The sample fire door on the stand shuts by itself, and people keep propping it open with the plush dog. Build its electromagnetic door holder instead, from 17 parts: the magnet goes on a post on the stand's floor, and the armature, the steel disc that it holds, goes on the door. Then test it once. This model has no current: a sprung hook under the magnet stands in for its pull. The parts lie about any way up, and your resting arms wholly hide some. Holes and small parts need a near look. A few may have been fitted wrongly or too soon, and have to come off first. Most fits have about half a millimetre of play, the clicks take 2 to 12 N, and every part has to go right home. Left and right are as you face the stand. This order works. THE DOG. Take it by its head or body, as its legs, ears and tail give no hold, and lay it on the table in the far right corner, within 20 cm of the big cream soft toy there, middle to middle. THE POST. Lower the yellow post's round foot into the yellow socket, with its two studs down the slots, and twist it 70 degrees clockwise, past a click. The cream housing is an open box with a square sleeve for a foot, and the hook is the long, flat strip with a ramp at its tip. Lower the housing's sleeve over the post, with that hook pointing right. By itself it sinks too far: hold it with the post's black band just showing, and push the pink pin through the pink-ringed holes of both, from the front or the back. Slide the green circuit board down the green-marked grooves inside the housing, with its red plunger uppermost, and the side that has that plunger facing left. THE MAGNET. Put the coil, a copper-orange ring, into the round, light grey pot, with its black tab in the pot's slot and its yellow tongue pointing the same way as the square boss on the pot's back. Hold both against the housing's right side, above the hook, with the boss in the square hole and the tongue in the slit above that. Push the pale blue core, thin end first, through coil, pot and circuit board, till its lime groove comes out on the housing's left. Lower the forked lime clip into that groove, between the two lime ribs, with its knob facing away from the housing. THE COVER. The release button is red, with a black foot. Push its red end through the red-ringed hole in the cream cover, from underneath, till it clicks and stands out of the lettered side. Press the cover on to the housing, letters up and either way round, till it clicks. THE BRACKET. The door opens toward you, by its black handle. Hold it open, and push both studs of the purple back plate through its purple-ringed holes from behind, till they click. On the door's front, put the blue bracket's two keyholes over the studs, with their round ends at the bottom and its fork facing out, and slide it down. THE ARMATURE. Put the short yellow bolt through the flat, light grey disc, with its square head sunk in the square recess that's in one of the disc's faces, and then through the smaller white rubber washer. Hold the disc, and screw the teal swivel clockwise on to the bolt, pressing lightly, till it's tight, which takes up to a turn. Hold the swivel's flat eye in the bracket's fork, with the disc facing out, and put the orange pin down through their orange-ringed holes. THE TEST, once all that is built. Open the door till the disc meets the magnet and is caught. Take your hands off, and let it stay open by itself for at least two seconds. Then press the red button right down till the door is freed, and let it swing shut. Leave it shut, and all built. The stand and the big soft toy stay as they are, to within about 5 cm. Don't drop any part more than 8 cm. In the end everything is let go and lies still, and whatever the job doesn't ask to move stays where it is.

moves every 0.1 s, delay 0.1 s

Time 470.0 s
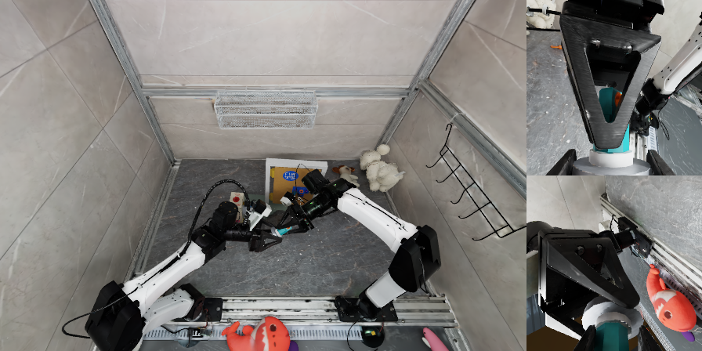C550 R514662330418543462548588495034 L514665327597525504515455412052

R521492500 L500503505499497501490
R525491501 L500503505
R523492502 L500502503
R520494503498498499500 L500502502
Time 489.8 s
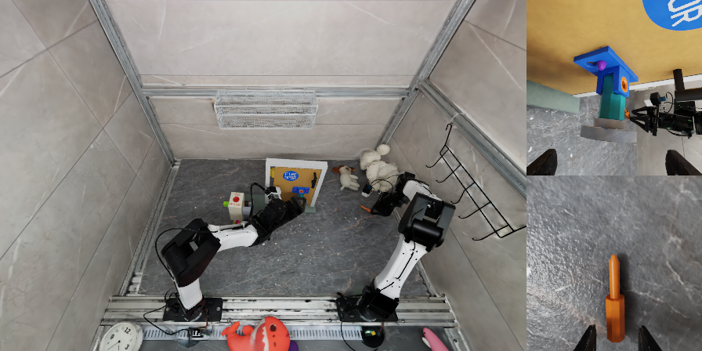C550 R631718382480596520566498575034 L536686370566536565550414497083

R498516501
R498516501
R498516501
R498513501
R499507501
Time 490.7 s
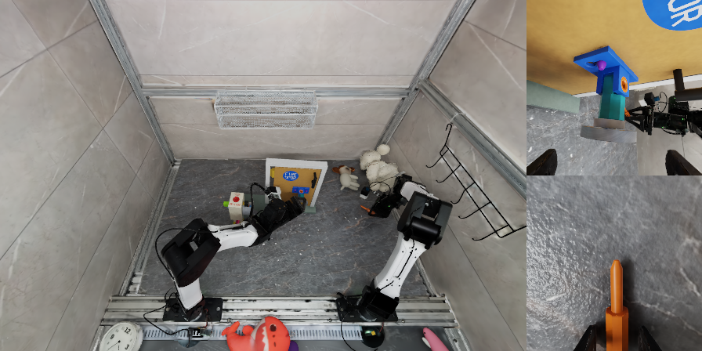C550 R630723382479596518565501576034 L536686370566536565550414497083

hold
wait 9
R500499501501500499467
R500499501501500499467
R500499501501500499486
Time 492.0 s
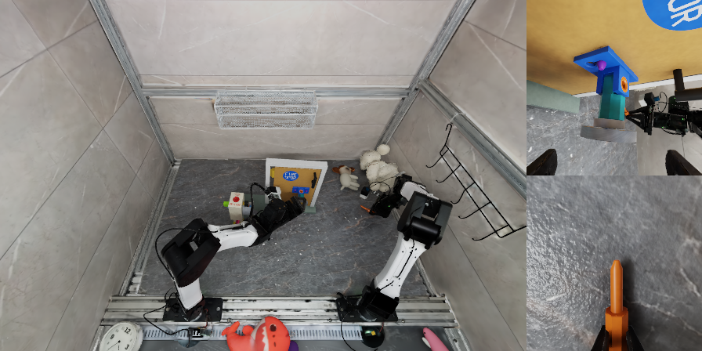C550 R630723382479596518565500576014 L536686370566536565550414497083

R500499500501500499487
R500499500500500499487
R500499499500500500487
hold
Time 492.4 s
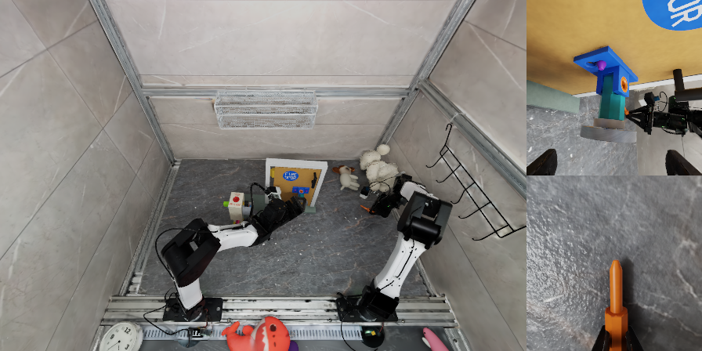C550 R630723382479596518565500576014 L536686370566536565550414497083

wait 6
R500487498 L489504492501504505500
R500475497499500499490 L478507483503508510500
R500470492499498496490 L469507474503510514500
R501468490499496493490 L466503470504510515500
R502471487499495491490 L466504470503509515500
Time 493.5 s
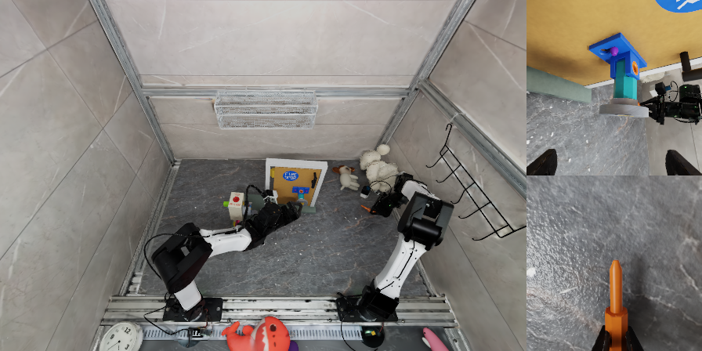C550 R630718381479596517564500577014 L530687364567539563556418491083

R496473484500493488490 L466511468502509516500
R492475481500492486490 L465516468500508517500
R489474480501492484490 L463518468500508518500
R488472482501491483490 L463517467500508518500
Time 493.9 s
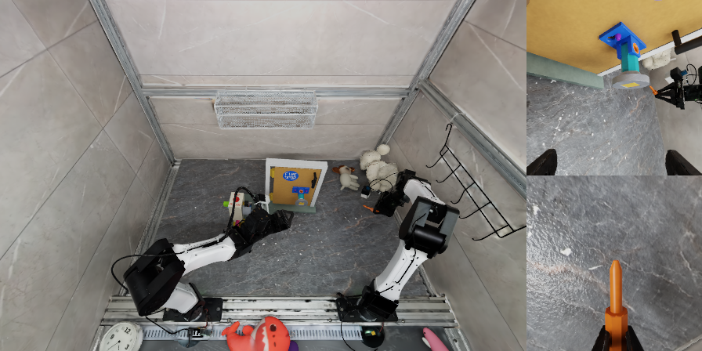C550 R627709375488598516559494581014 L520685354567543560564425483083

R487473481501492483490 L464518465500508518500
R486475479500492483490 L464519464499509519500
R484476477499493483490 L463517465500507518500
R483476476498494483490 L462514466500506517500
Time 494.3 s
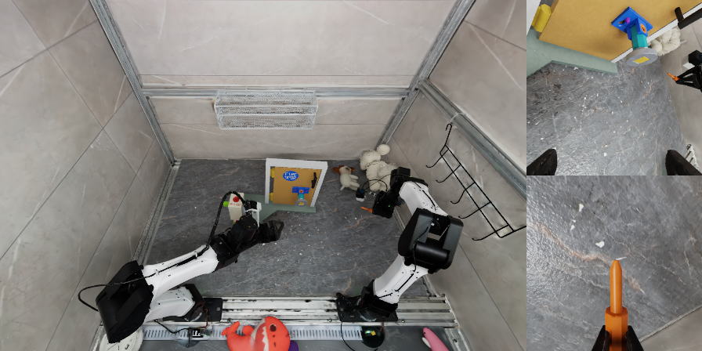C550 R620700368501598518549484586014 L509685345566548558571434475083

R486479479498495484490 L465514471500504515500
R486478479498495483490 L468513475500503514500
R485477479499494481490 L471514477499503513500
R489481483499496483490 L476516482498502512500
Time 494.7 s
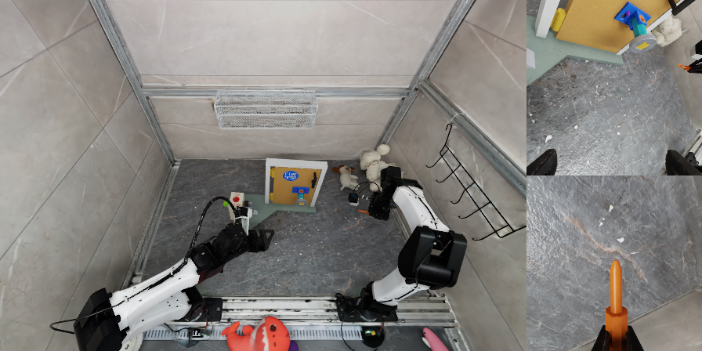C550 R612692362513597519537477590014 L500682337565549558574440469083

R487478485500495482490 L484517488497501510500
R487477486500495481490 L490519493496501509500
R490483489500496484490 L493519496496500508500
R489478491502496483490 L495516497497500507500
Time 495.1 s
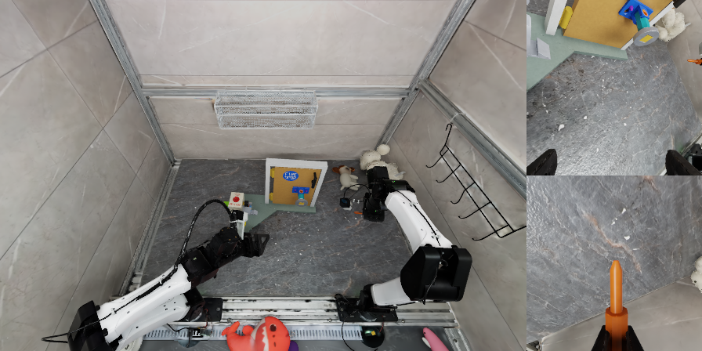C550 R604684358525594523522471593014 L496682334564551558575443467083

R489474494503496482490 L495514498497500506500
R491476497504497483490 L496513498497500506500
R485474499504495481490 L496512498497500505500
R483471501505495479490 L497508499498500504500
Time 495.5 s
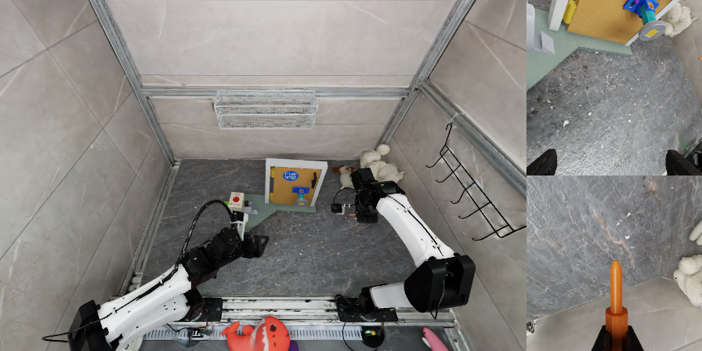C550 R597679354535590527509469595014 L495684333562554557577445468083

R476467503506492477490 L498504499
R474467505506491476490
R477475508505492477490
R479482510504494480490
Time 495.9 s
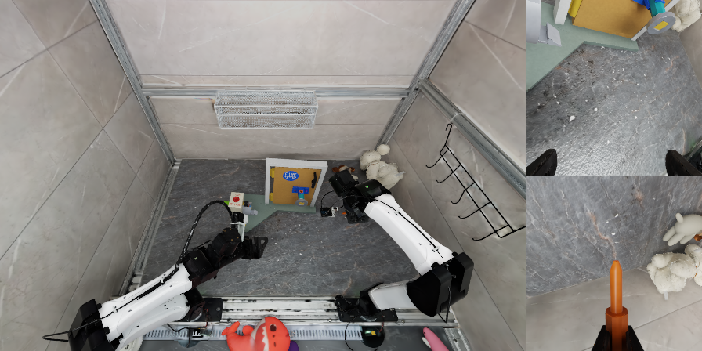C550 R586671354545581537489464593014 L495686333560557556579447469083

R483487510503495483490
R491489510504498487490
R492490510504498489490
R492491510504498490490
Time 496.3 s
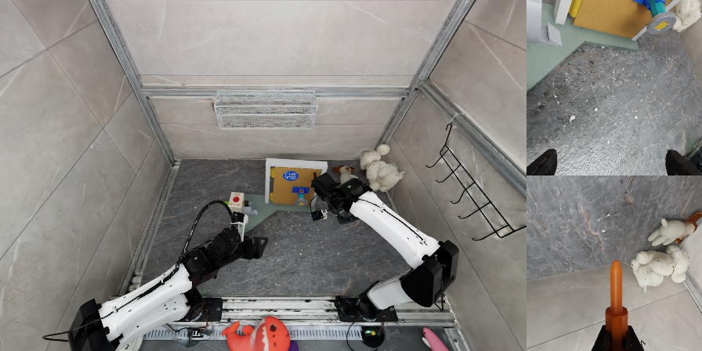C550 R579669354552575541477466591014 L495686333560557556579447469083

R489492511504498491490
R490492512504498491490
R492493511504499492490
R493493511503499492490
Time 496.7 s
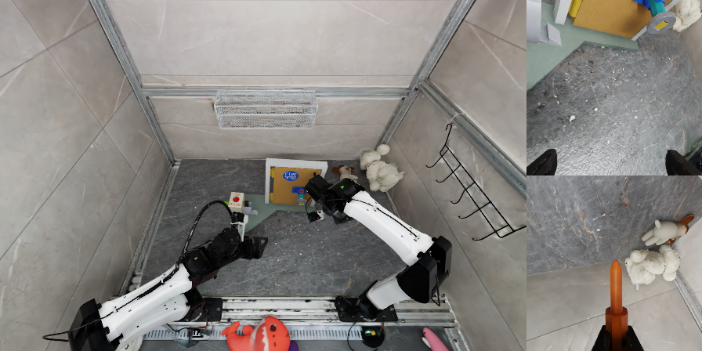C550 R575668355553572544471467590014 L495686333560557556579447469083

R493493511503498492490
R492493511503498492490
R495494510504499493490
R497495510504500494490
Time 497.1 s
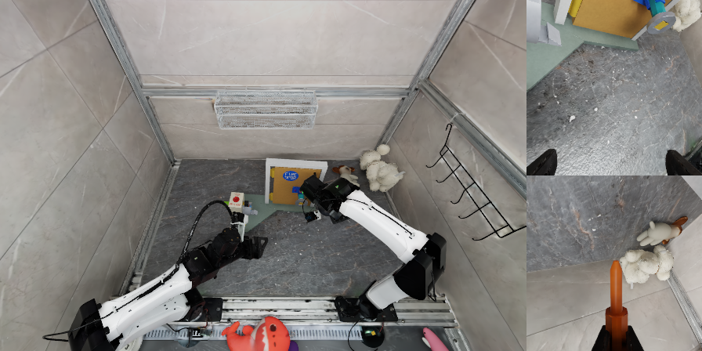C550 R573667356554571546468467589014 L495686333560557556579447469083

R499495509504501494490
R500495509503501495490
R500496509503501495490
R499495509503501495490
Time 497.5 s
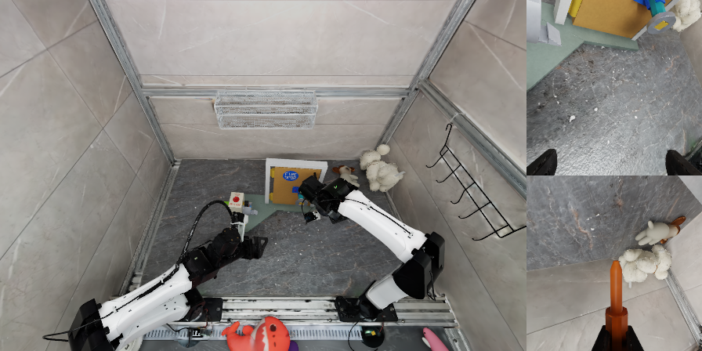C550 R572667356555570546467467588014 L495686333560557556579447469083

R500497507503500496490
R500497505502500497490
R500498502
hold
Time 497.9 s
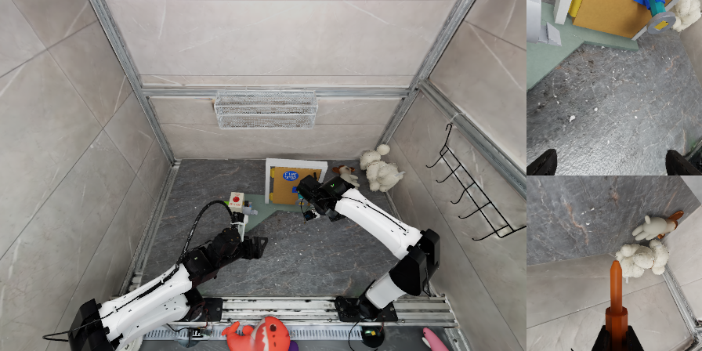C550 R572666358557567548466466588014 L495686333560557556579447469083

hold
hold
R488496505501496493490
R477491510501492486490 L501499501
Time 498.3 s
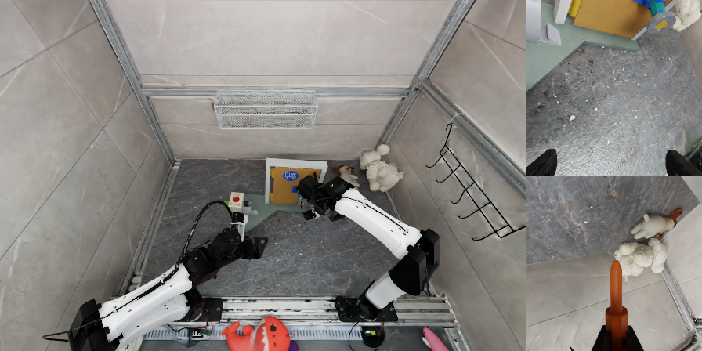C550 R572666358558566548466466588014 L495686333560557556579447469083

R467488514502488480490
R467488515502487477490 L501498501
R470486516502487476490 L501497501
R471485518502487475490 L501497501
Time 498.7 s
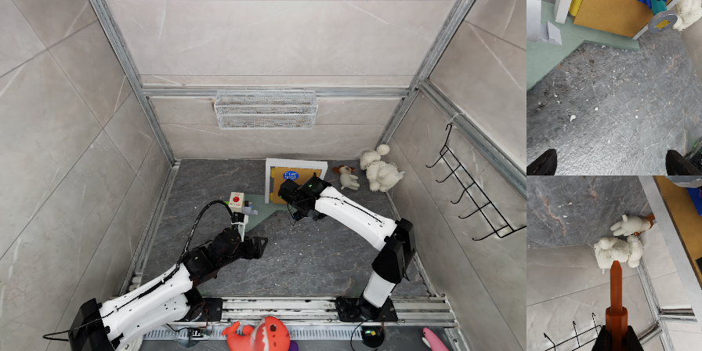C550 R559664363561555557449471581014 L495687333560557556579447469083

R471486521502487475490 L501497501
R470488523501486475490 L500497501
R479490518500489479490 L500497501
R478491520501490481490 L500498500
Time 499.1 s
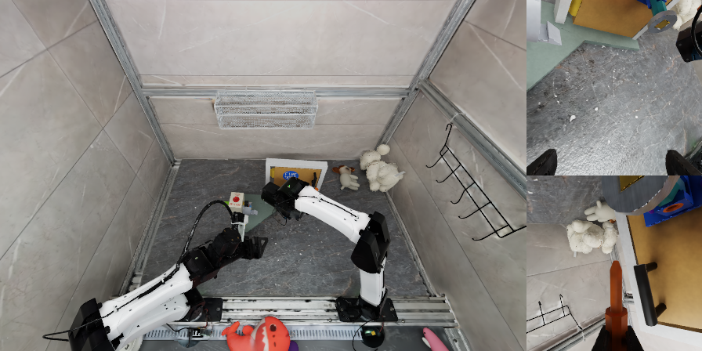C550 R548662370562540567434481573014 L495687333560557556579447469083

R475493524502489482490 L501497500
R472495526502489483490 L501498500
R475499527501491485490 L500498501
R479500528502493487490 L500498500
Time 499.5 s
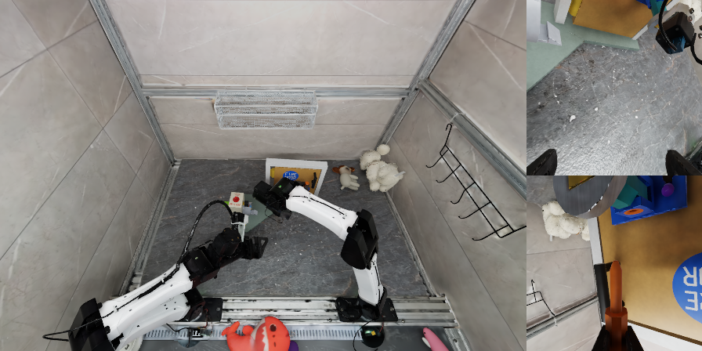C550 R540661377560530574425490565014 L495687333560557556579447469083

R486499522502496490490 L500498500
R496501512501498493490 L501498500
R503504503499500496490
R508506502499501497490
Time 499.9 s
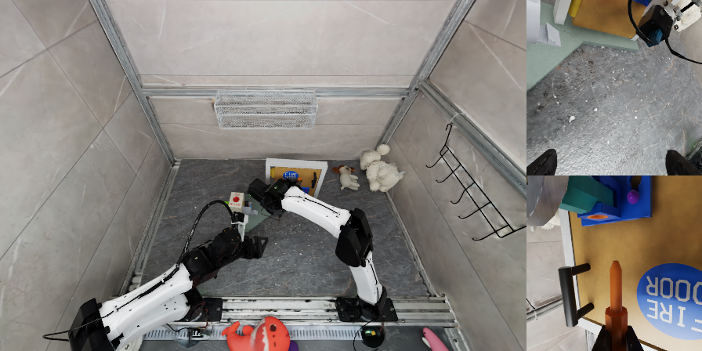C550 R535662381558525577421495561014 L495686333560557556579447469083

R511509503499501497490
R513511505499501497490
R514507506
R513499505
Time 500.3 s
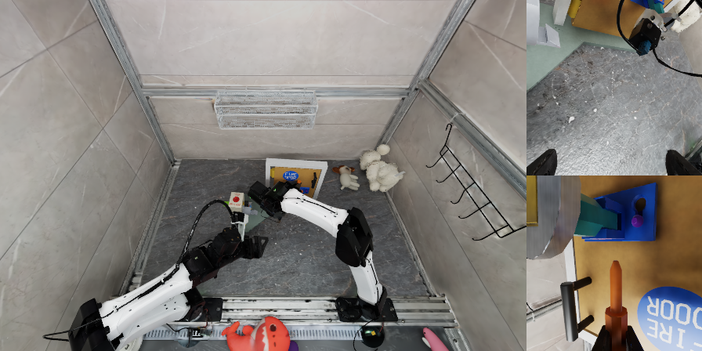C550 R536667382559525577421499561014 L495686333560557556579447469083

R513494504
R513492503
R514491503
R513492504
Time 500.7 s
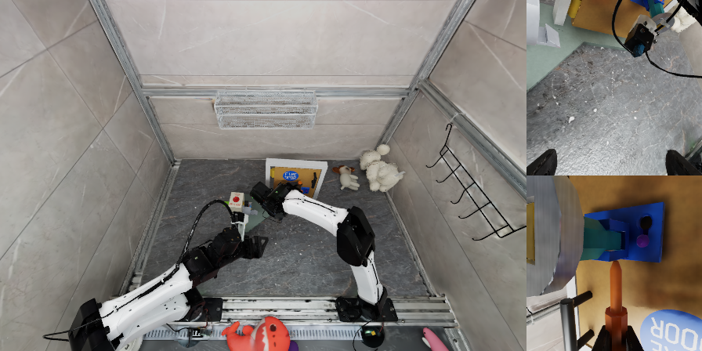C550 R537670383559525577421499561014 L495686333560557556579447469083

R514493504
R513494502
R513493501
R513492500
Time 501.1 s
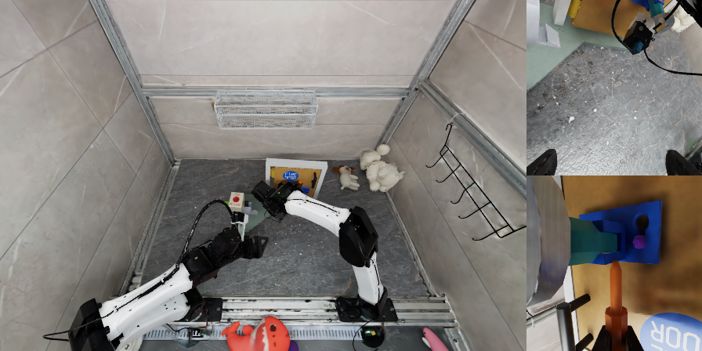C550 R538670384558524578421497561014 L495686333560557556579447469083

R513492500
R513492499
R513492499
R512493499
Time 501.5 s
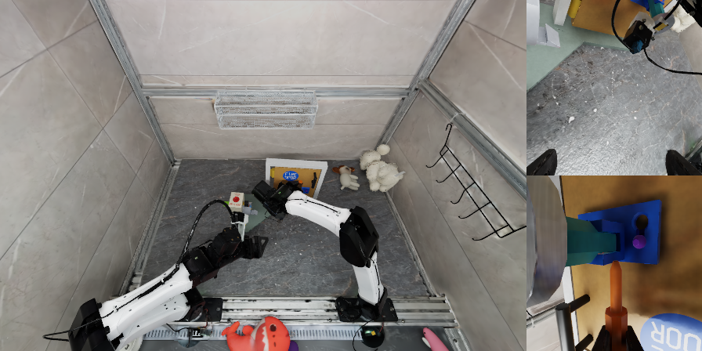C550 R538670384558524578421496561014 L495686333560557556579447469083

R509495500
R502498499
R496500498
R496501498
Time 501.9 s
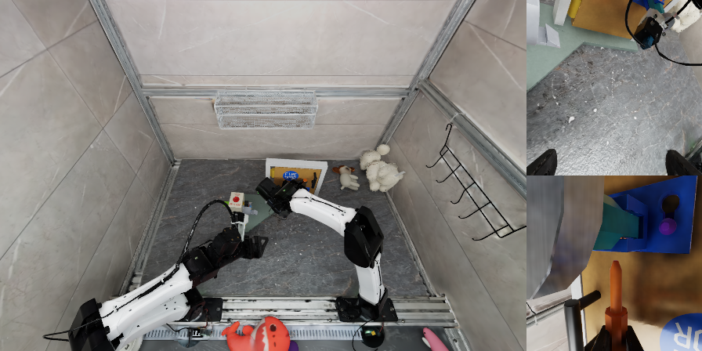C550 R542668385560524576422498562014 L495686333560557556579447469083

R497500499
R497500500
R498500500
R498500500
R498500500
R498500500
R498500500
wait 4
R498501499
R497502499500499500490
R497503498
R497504498
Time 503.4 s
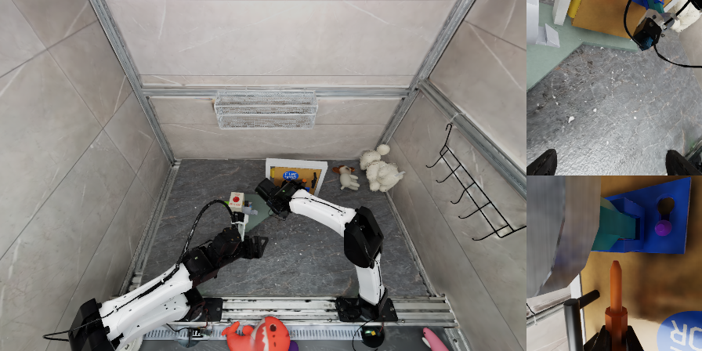C550 R541668384559524577421497562014 L495686333561557556579447469083

R499504499
R500503499
R501503500
R501503500
R501503500
R501503500
R501502500
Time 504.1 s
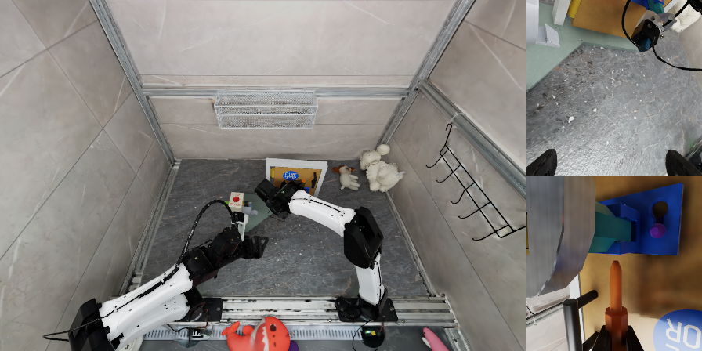C550 R541668384559524577421497561014 L495686333561557556579447469083

hold
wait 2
R502502501
R503502501
R504502502501501500490
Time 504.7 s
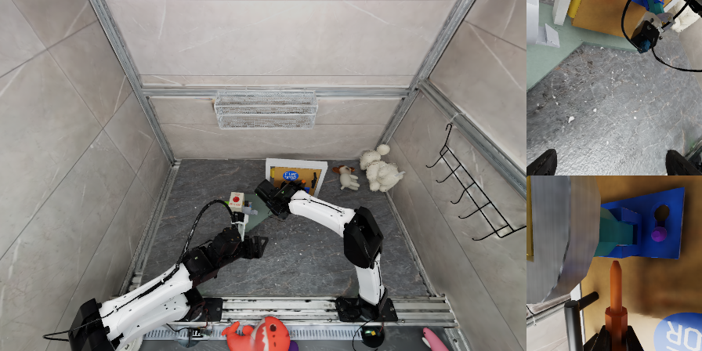C550 R541669384559524577421498561014 L495686333561557556579447469083

R504499502
R503497502
R502497501
R502496501
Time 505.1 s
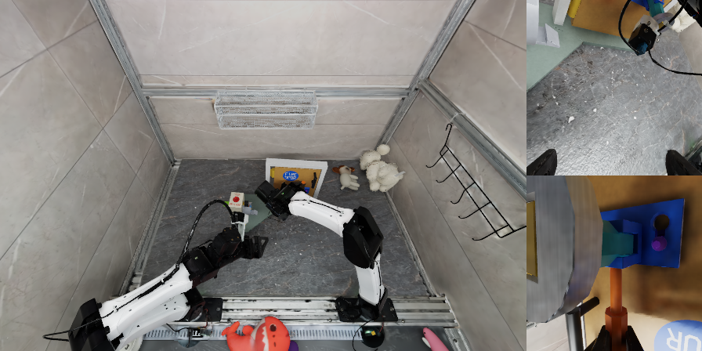C550 R541670384559524577421498561014 L495686333561557556579447469083

R502496501
R503496501
R502497501
R502497501
R502497500
R502497500
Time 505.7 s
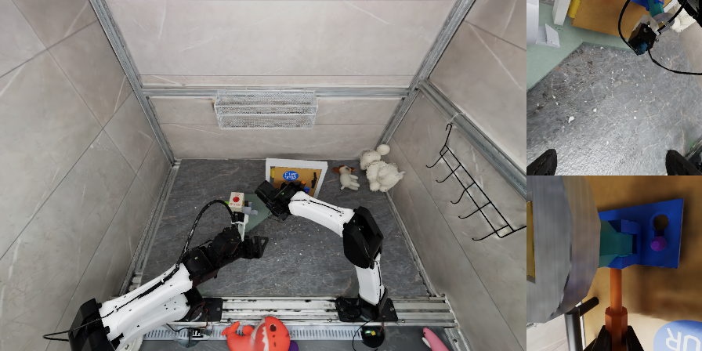C550 R541670384559524577421498561014 L495686333561557556579447469083

R502497500
R502498500
hold
hold
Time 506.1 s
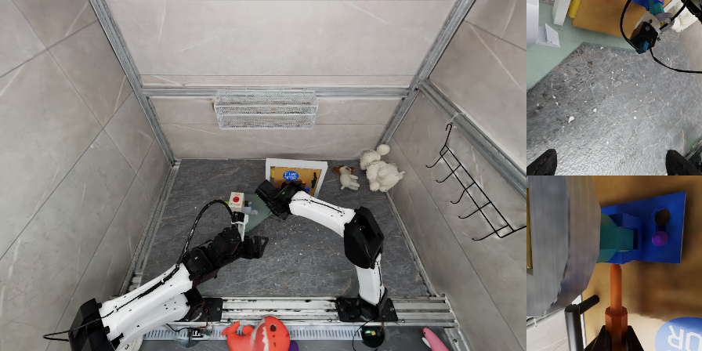C550 R541670384559524577421497561014 L495686333561557556579447469083

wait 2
R500501500
R501502500
R501503501
R500504501
R499503501
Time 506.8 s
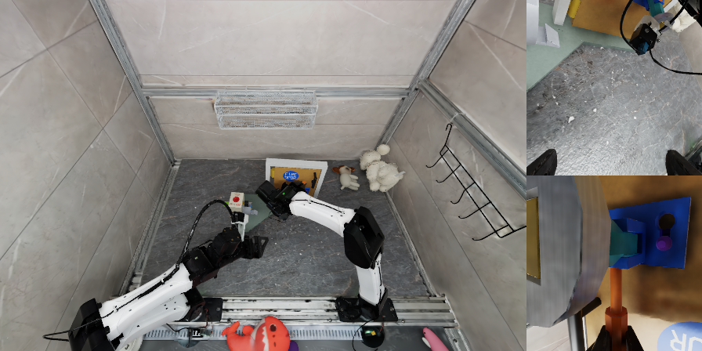C550 R542670384559524577421498561014 L495686333561557556579447469083

R499503501
R499504501
R499505501
R499506501
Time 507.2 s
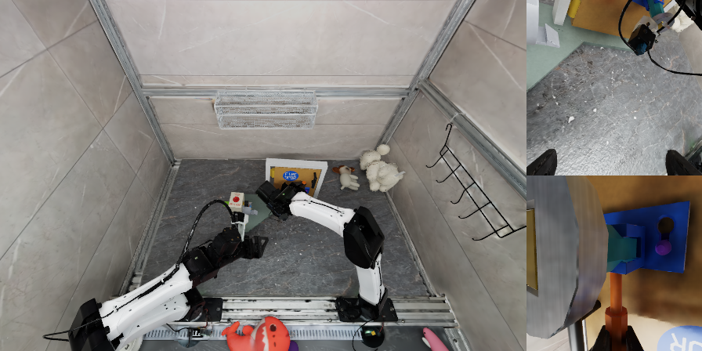C550 R542671384559523577421497561014 L495686333561557556579447469083

R500506501
R500507500
R500508501
R499508501
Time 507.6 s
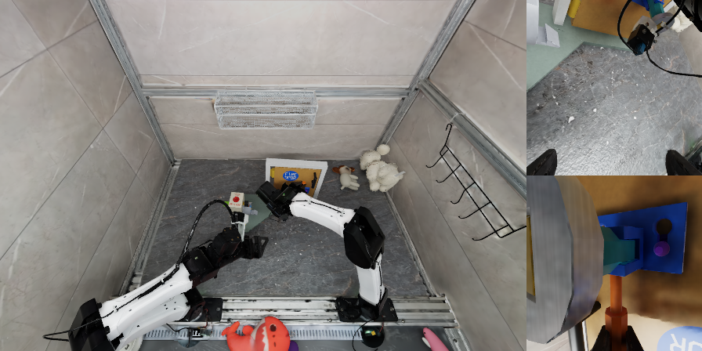C550 R541671384559523577421496561014 L495686333561557556579447469083

R500507501
R500507501
R500507501
R499507501
R500507501
R500507501
R500507501
R499507501
R500506501
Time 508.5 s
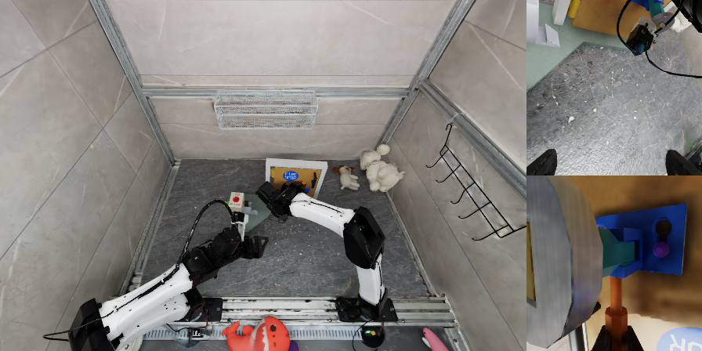C550 R541671384559523578421496561014 L495686333561557556579447469083

R500506501
R500508501
R499510501
R499513501
R499513502498500499490
R500513502
R500512502
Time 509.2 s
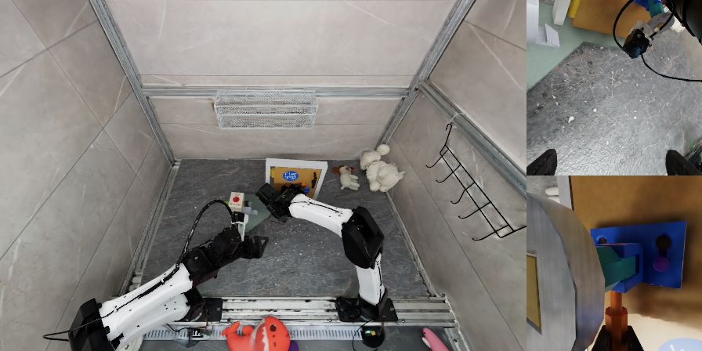C550 R541674384559523577421496561014 L495686333561557556579447469083

R500509501
R500506501
R500505501
R500504501
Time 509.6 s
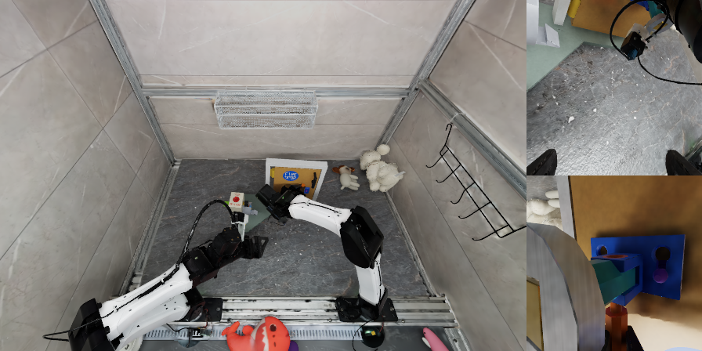C550 R541676384559523577421496561014 L495686333561557556579447469083

R500504501
R500504501
R500504501
R500503501
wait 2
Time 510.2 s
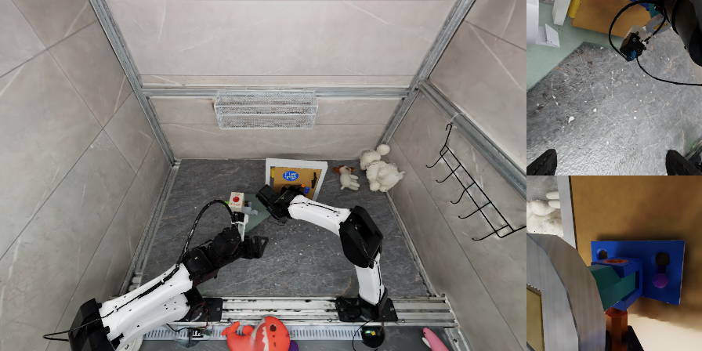C550 R541676384559523577421497561014 L495686333561557556579447469083

R500501501499500500516
R500501501499500500516
R500501501499500500514
R496497499
R493494498
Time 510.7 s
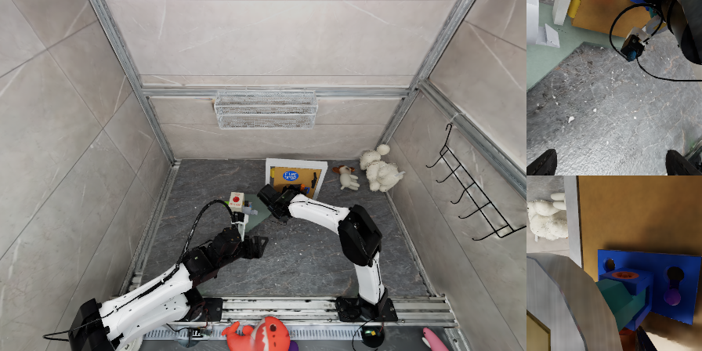C550 R543678385561524576422500563028 L495686333561557556579447469083

R494494498
R495494499
R496495499
R496496499
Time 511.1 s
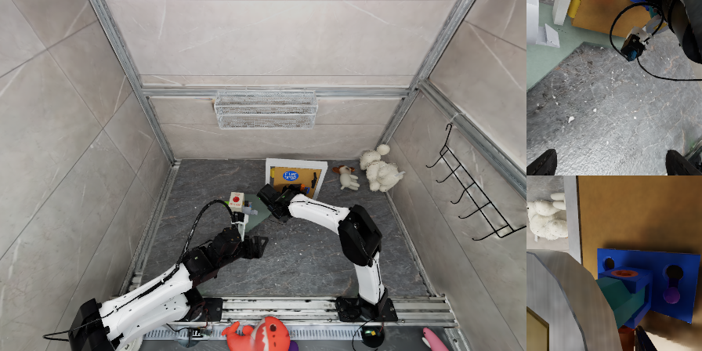C550 R543678385561524576422500562028 L495686333561557556579447469083

R497497499
R499497500
R500497500
R500497500
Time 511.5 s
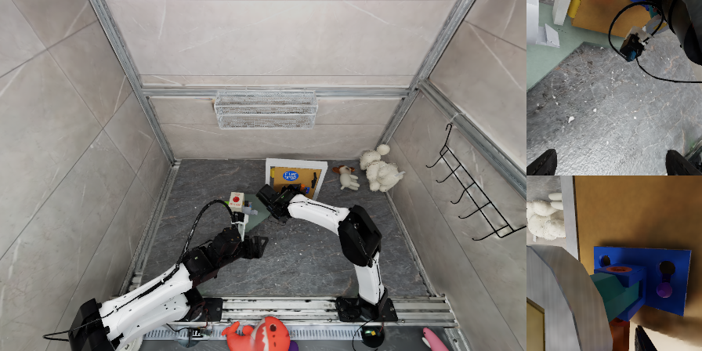C550 R542677385560524576421499562028 L495686333561557556579447469083

R500498500
R500498500
R501498500
R501498500
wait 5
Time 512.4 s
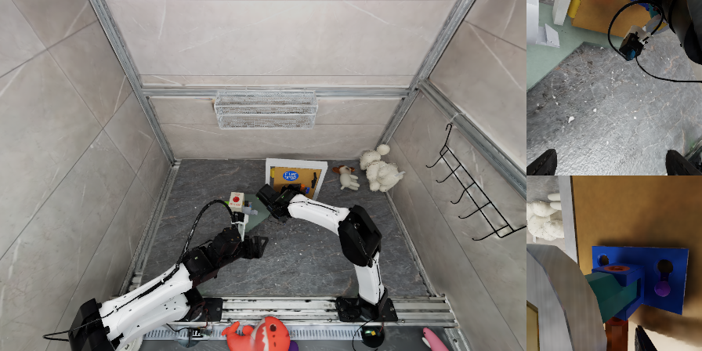C550 R542677385560524577421498562028 L495686333561557556579447469083

hold
hold
hold
hold
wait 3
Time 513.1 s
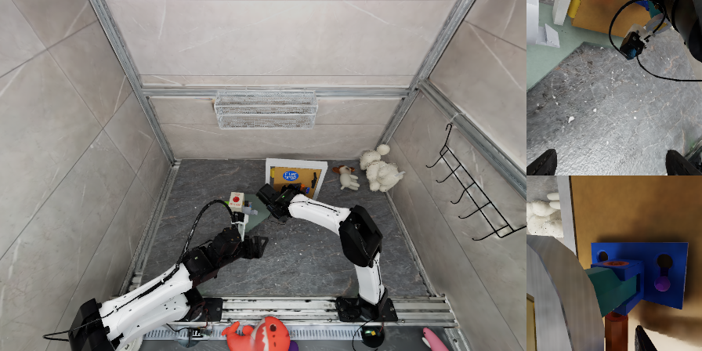C550 R542676385560524577421497562028 L495686333561557556579447469083

hold
R500497499
R499492499
R499484499
R497477499
R497474499
R498476498
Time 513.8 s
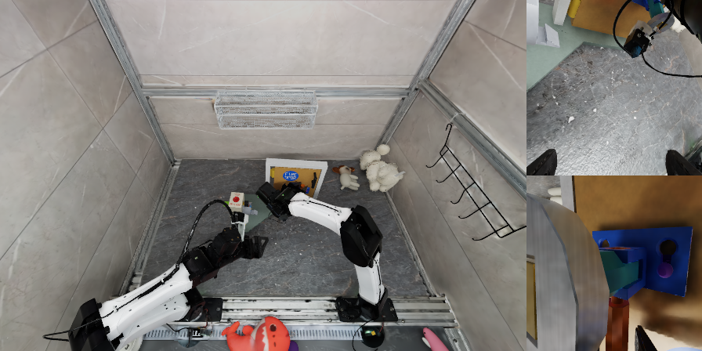C550 R542673385560524576421499562028 L495686333561557556579447469083

R498485498
R498490498
R498494498
R497495499
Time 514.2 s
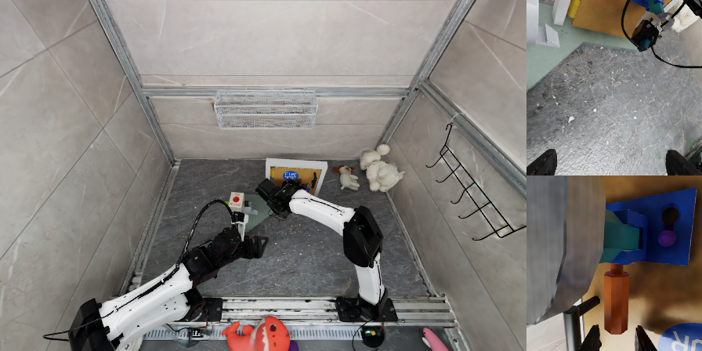C550 R542669385560524576422500562028 L495686333561557556579447469083

R497495499
R497495499
R497496499
R498497500
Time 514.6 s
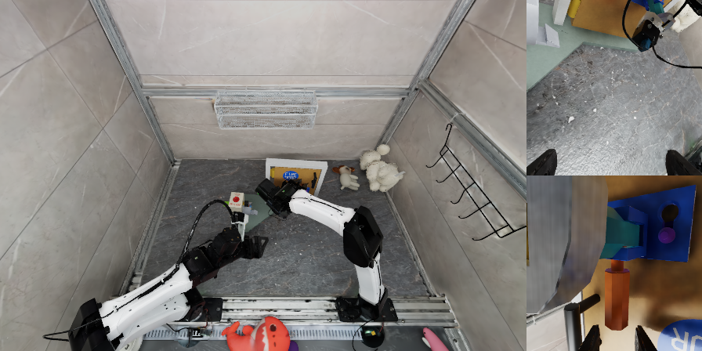C550 R542669385560524576421499562028 L495686333561557556579447469083

R499498500
hold
hold
hold
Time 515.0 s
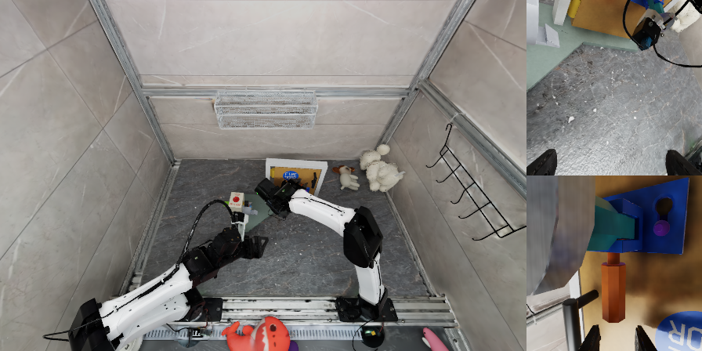C550 R541668385560524577421498562028 L495686333561557556579447469083

R500501501500500499480
R500500501500500499480
R500500501500500499489
hold
